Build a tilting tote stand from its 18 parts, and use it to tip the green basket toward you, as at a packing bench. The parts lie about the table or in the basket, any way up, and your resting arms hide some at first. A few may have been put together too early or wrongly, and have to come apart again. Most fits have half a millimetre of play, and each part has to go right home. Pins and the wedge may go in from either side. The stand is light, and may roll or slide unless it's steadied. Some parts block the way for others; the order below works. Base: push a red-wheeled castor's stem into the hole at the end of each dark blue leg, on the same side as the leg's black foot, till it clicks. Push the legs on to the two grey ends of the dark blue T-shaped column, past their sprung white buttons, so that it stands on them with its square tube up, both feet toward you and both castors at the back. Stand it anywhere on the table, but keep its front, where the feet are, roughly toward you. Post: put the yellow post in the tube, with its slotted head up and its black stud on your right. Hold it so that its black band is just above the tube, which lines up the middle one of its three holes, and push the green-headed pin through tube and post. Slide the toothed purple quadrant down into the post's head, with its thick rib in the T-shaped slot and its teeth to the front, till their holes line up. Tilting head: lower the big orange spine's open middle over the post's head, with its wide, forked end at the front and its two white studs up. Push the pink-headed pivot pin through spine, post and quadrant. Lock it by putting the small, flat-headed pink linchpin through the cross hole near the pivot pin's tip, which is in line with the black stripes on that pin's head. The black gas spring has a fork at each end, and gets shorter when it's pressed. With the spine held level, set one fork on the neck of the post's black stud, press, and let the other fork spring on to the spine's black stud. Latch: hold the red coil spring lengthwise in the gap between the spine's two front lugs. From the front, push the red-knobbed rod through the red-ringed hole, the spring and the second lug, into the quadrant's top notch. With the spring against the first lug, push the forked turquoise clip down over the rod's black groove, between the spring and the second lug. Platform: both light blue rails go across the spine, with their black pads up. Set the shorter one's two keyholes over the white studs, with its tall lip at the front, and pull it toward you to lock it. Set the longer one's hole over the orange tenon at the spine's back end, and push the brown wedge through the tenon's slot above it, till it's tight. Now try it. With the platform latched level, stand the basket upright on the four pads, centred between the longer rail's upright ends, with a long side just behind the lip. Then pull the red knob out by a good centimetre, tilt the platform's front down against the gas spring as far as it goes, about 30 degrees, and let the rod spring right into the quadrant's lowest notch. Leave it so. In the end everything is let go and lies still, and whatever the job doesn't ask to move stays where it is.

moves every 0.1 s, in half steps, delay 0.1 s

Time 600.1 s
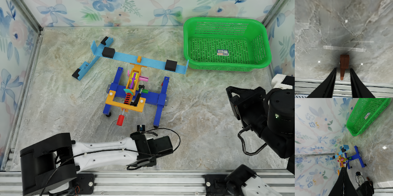C567 R553620307474551582545581464000 L496711273501600502600499502033

L496504500
L496504500
L496504500
L496504500
L496504500
L496504500
L496504500
L496504500
L496504500
L496504500501500502467
L496504500501500502467
L497504499501500502488
L497504499500500500492
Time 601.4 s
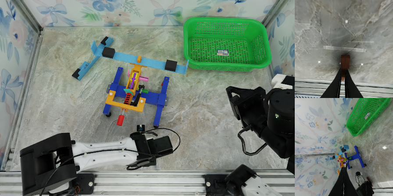C567 R553620307474551582545581464000 L495711273501600502600499502009

L497504499500500500492
L497504499500500500492
L497504499
L497504499
L497504499
L497504499
L497504499
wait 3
L497504499
hold
L497504499
L497504499
L497504499
L500474500
L500444500
L500442500
L515432505504510500492
L523432507510518501492
L527440509515530505492
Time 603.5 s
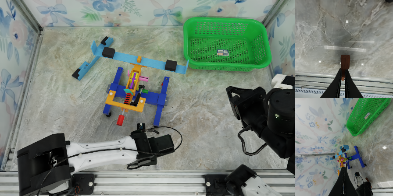C567 R553620307474551582545581464000 L496706274500600503600500501009

L526452512520540509492
L518466510520546513492
L514478510522550517492
R492500495503490489514 L514474510518550514492
R483500492504478476506 L519464512516548511492
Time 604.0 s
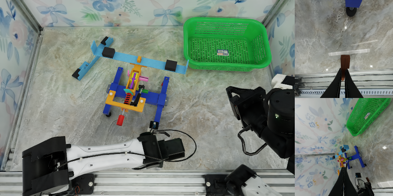C567 R553620307474551582545581464001 L501699276498599514597505478009

R481502488506472468500 L522438510508542497492
R481502488507470462500 L524416504499538487492
R485498491507476465500 L520414497494532483492
R487496491508476467500 L519396488491528478492
R490494492509478469500 L517388485489526474492
